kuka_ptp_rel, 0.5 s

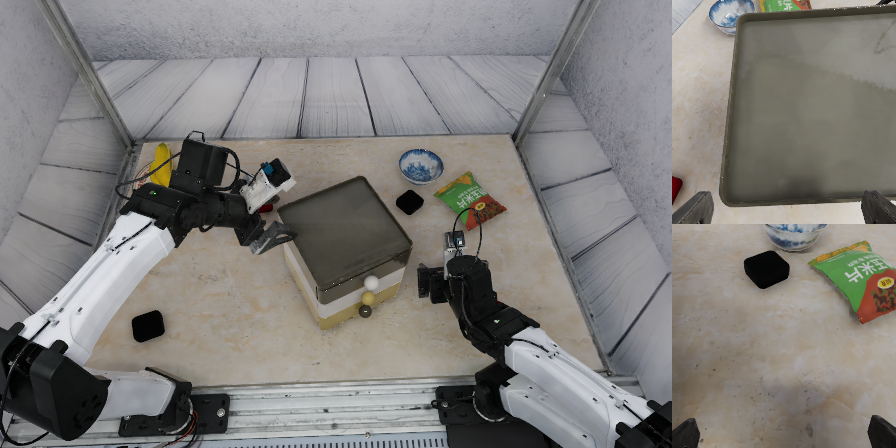R joints 25 45 15 -6 22 7, 262 -247 95, 84 -1 -55, 5 -99 10, 96. L joints -23 76 73 -45 32 32, 288 91 255, 32 -71 -63, -92 -40 -2, 84. Camera -155 15 867, 57 -3 -82, -4 -100 2

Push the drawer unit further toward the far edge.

R: PTP_REL {A1 30.83, A2 -2.38, A3 4.48, A4 -22.28, A5 17.75, A6 25.74}
L: PTP_REL {A1 12.63, A2 12.41, A3 8.63, A4 -9.68, A5 7.46, A6 19.11}
